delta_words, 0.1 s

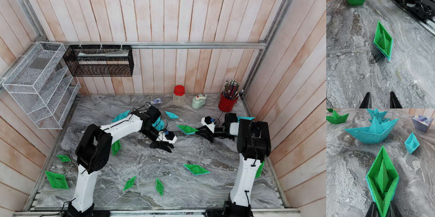R 190 861 564, -90 33 27, 29 1 96, 19. L 30 797 423, 73 58 -37, -48 3 -88, 20. Camera 901, 0 76 65, 100 1 0

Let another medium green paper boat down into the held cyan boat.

R down 3 near 1 tipaway 0 close 3 L left 36 down 1 near 81 tipaway 1 cw 15 tipright 1 open 1
